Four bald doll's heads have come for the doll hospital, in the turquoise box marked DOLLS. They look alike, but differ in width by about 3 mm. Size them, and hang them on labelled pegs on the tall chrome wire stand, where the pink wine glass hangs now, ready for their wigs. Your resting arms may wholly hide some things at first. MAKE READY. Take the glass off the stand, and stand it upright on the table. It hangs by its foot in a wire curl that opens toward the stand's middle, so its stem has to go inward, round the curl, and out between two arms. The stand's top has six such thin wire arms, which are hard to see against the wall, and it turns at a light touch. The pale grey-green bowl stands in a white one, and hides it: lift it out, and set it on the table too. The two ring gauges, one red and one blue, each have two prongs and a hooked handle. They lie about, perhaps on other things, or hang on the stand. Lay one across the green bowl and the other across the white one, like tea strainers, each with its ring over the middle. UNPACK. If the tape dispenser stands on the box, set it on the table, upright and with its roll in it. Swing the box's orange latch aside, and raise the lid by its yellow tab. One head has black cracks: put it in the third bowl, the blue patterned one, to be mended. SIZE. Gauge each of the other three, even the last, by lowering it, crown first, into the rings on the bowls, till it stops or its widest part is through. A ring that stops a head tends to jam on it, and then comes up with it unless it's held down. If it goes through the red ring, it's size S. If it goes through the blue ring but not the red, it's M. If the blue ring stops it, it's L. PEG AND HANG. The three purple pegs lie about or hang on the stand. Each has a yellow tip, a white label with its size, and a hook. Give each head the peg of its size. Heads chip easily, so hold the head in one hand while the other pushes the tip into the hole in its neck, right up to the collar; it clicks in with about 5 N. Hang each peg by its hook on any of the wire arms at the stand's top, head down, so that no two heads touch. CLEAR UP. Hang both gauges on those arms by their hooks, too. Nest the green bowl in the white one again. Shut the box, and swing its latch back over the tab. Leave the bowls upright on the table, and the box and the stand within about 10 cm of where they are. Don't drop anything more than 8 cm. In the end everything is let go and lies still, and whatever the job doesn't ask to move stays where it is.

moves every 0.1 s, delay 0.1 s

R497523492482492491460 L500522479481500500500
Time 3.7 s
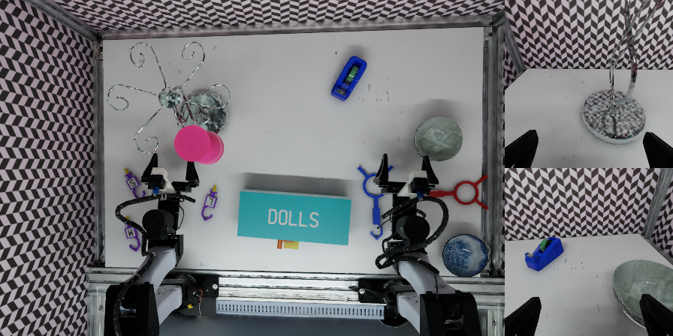C597 R572740250505514599600501495094 L420740250503516599600498497094

R495546484463484483460 L500545458461501500500
R500540479454479476460 L499527430452501501500
R504530477452477473476 L497512411448501502500
R510524475450477471485 L494487406450501502500
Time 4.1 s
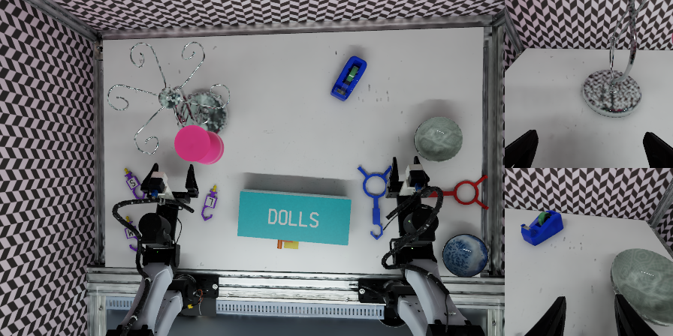C597 R574743248500536593599486505039 L420741241503536593600497498094

R514524471449478470500 L493462400454501502500
R517521470448479470500 L492449404460500502500
R518517468449479470500 L493443409465500502500
R518516469449480470500 L496454423471500501500
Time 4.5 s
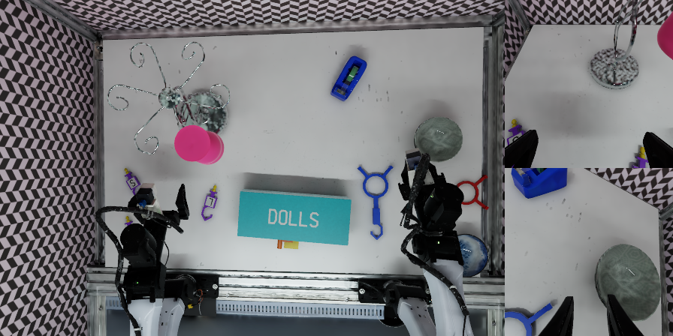C597 R579740248501572569587464535031 L416725225499559581600500501094

R520513469450481470500 L498470440477500500500
R519507474455482472500 L502496463483501499500
R517503478459483475500 L503509481489501499500
R507501488471487483500 L503509491494501499500
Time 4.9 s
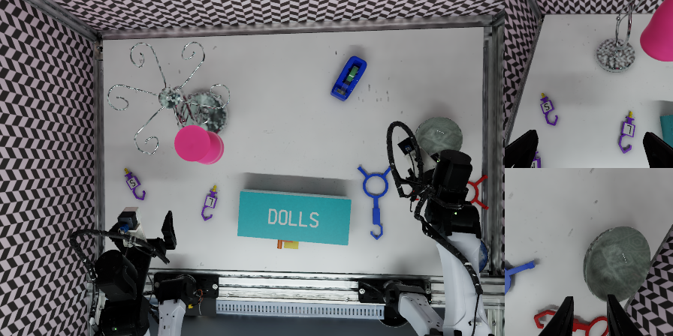C597 R585741247514590542571462559031 L415714213497568573600501502094

R501499497482491489500 L502502496
R499501495489495494500 L501499497
R499501494492497497500 L501499497
R499501493494497498500 L501499498
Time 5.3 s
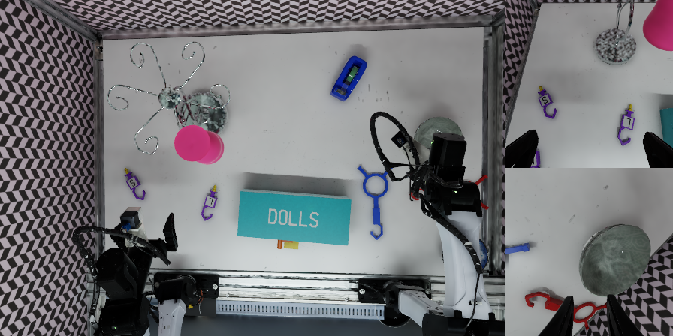C597 R586740248521593529562464570031 L415715212498571571600501502094

R499501494495498498500 L501499498
R499501495496498498500 L501499499
R499501495496498499500 L501498499
R498501497497498499500
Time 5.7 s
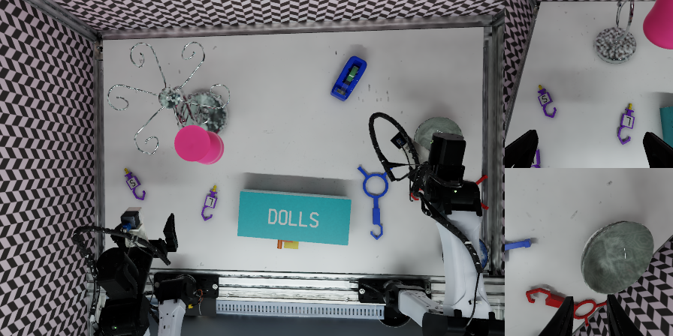C597 R586740247521594527561465571031 L415716212498571570600501502094

R499500498 L501498500
L500498500
L500498501
L500498501
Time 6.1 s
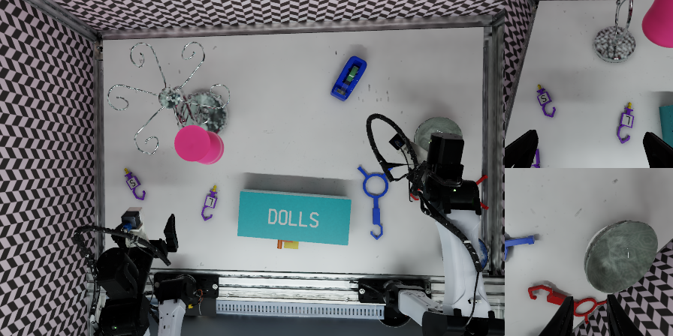C597 R586740247522594525560467573031 L416716212499572570600500501094

L500498501
L500497500
R500500504503483497500 L500498500
R501500507505465495500
R507503500506451493500
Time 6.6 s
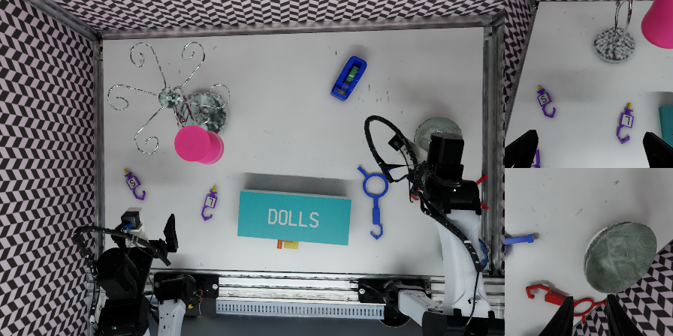C597 R586742247521594527550466580031 L416716212499571570600500501094

R513502494506444492500
R521501496507449494500
R522503502506455496500
R518511508505470498500
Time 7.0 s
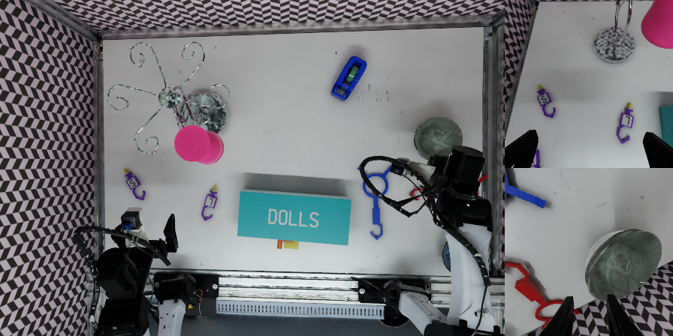C597 R592744244512593535513464592031 L416716212499571570600500501094

R513519510503483499500
R504527506500492501500
R500530501497498503500
R498520498498500504500
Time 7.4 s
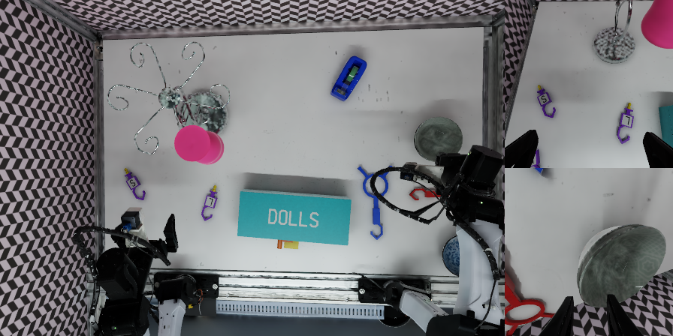C597 R597748246508592537496463593031 L416716212499571570600500501094

R498511498500500503500
R498506498501500503500
R498506497501500503500
R497505497501500503500
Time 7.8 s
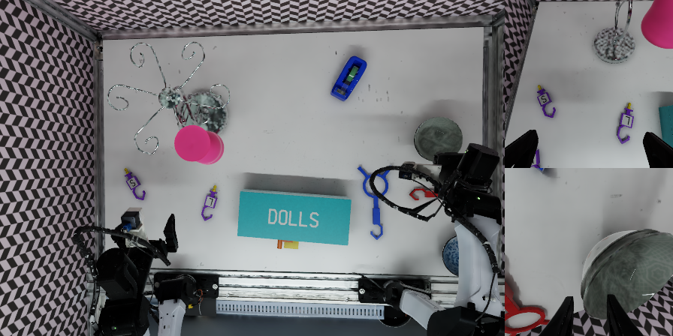C597 R597751247508593536496464593031 L416716212499571570600500501094

R497505496500500503500
R498503497
hold
hold
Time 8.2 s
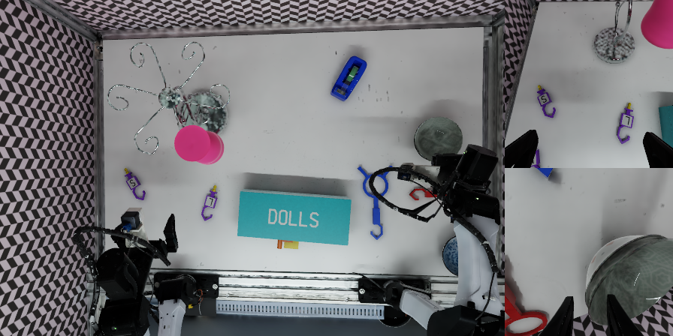C597 R596752246506593536496464593031 L416715212499571570600500501094

R501499499501501501493
R500499500501501500493
R501498500501500500486
R500497501501500500486
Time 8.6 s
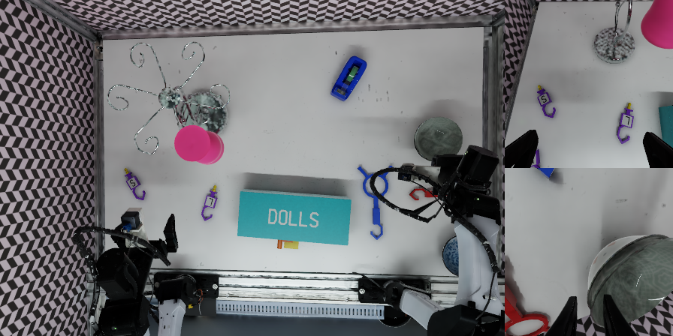C597 R596753246505593536497464593022 L416715212499571570600500501094

R500497501501500500489
R500497501501500499492
R500498500500500499494
R500498498
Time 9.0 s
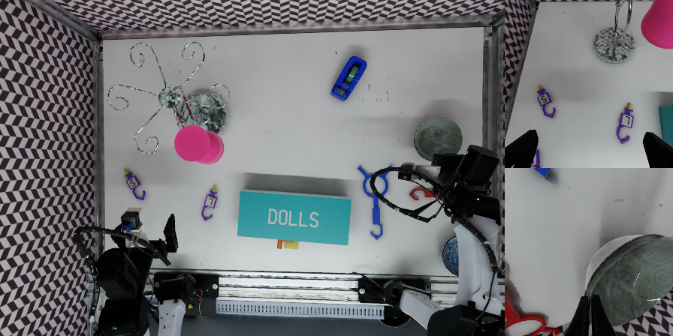C597 R596753246505593537497463593003 L416715212499571570600500501094

R500499498
R500499498
hold
hold
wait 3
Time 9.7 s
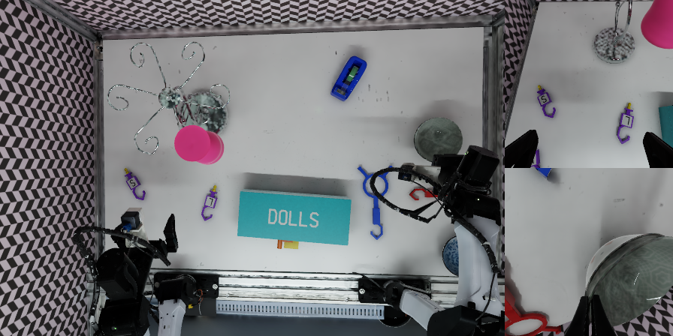C597 R596753246505593537497463593003 L416715212499571570600500501094

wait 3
R499489494497500501498
R497480487494500502498
R497465488495502502498
R498454492497503501498
R493452501501507501498
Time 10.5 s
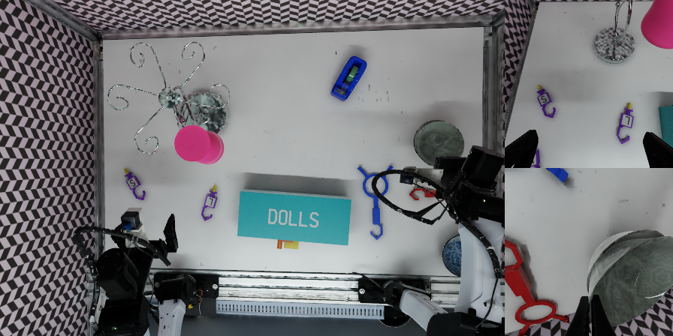C597 R596747243505595531498469595003 L416715212499571570600500501094

R486455506503510501498
R469469517507513501498
R454479528511514501498
R443492529518513502498
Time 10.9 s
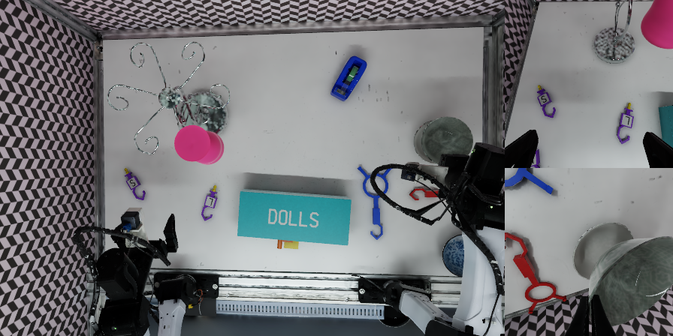C597 R591734245509594533504467594003 L416715212499571570600500501094

R441497528524513502498
R445512517515512504498
R449521509504511505498
R455524511497510507498
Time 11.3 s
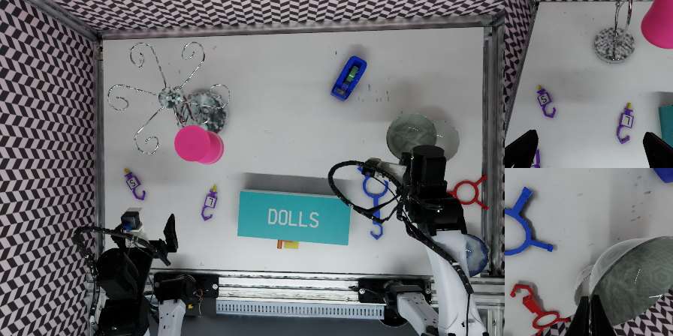C597 R570736247509591541509459591003 L416715212499571570600500501094

R459531511491508507498
R468524515493505505498
R474514518497502504498
R484505515501501503498
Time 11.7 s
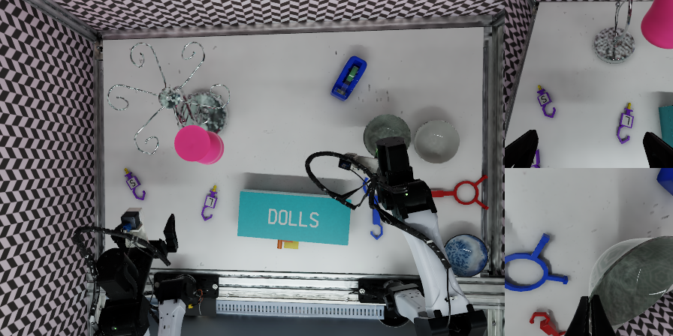C597 R558744248508595531514468594003 L416715212499571570600500501094

R489503512502501502498
R493503509
R494503509
R493504509
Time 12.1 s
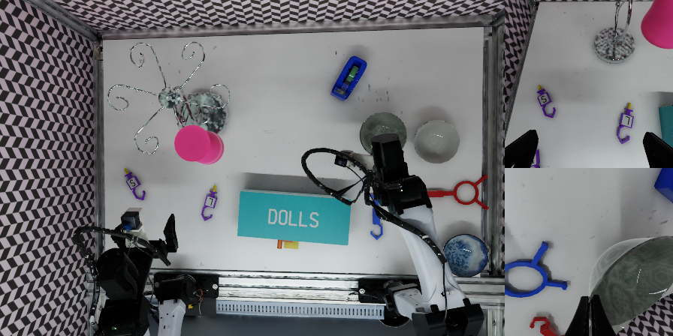C597 R557744249508595531515468594003 L416715212499571570600500501094

R493503509
R494503509
R496501508
R498499507
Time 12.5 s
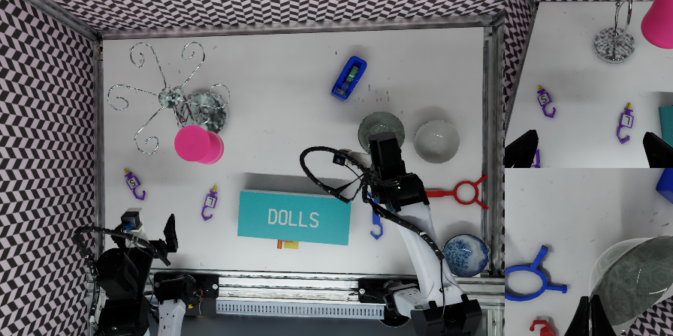C597 R556746250507595531515469594003 L416715212499571570600500501094

R499499504
R499499502
hold
hold
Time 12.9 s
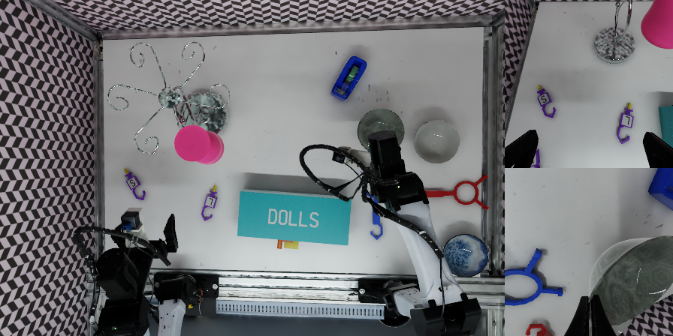C597 R555745252507594533516467593003 L416715212499571570600500501094

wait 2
R498510504502500501498
R497520509505500502498
R499529503502500501498
R501535493497500499498
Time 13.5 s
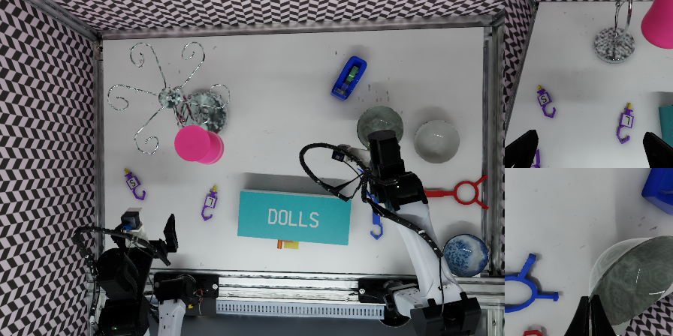C597 R555747253506593536516463592003 L416715212499571570600500501094

R501525492496500499498
R501514494
R501507497
R501506496
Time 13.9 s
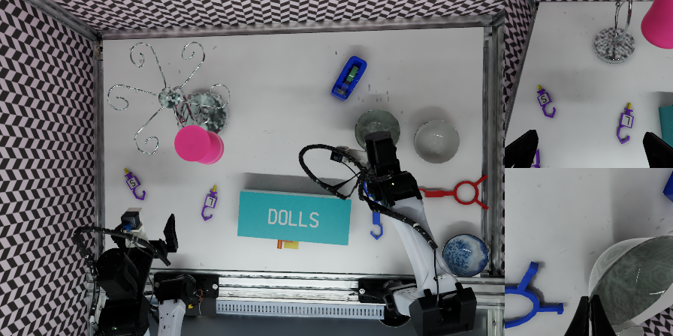C597 R555753253506594534516465592003 L416715212499571570600500501094

R501507495
R501507494
R501506494
R501504496
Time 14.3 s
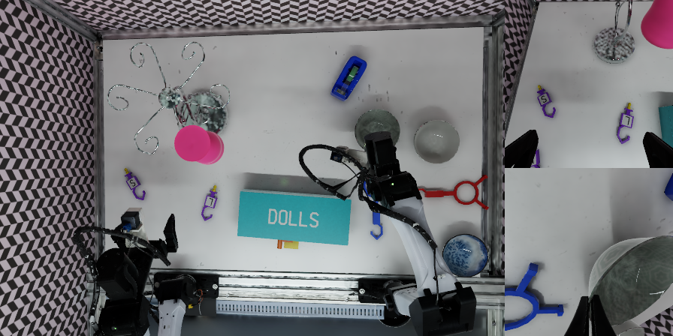C597 R555754252507594534516466593003 L416715212499571570600500501094

R500501498
hold
hold
R501500497499500500528
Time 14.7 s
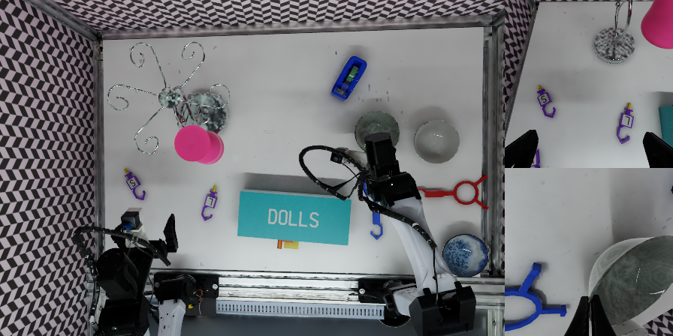C597 R555755251507594533516466593003 L416715212499571570600500501094

R502501493497500499528
R503490486496503500518
R503478479495506500500
R508473475495516502500
